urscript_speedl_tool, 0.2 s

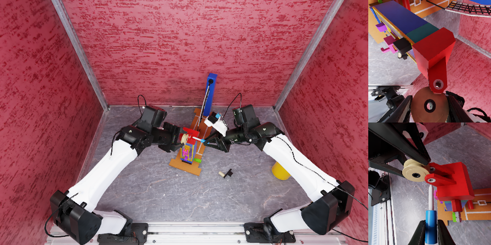R 101 616 408, -79 59 16, 35 23 91, 13. L -1 607 420, 69 62 36, 25 -68 69, 44. Camera 893, 1 77 64, 100 -1 0

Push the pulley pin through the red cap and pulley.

speedl(in_tool([0.000, 0.000, 0.000, 0.00, 0.00, 0.00]), a=5) # right
rq_move(255) # right
speedl(in_tool([0.004, 0.001, 0.001, 0.00, 0.00, 0.00]), a=5) # left
rq_move(255) # left
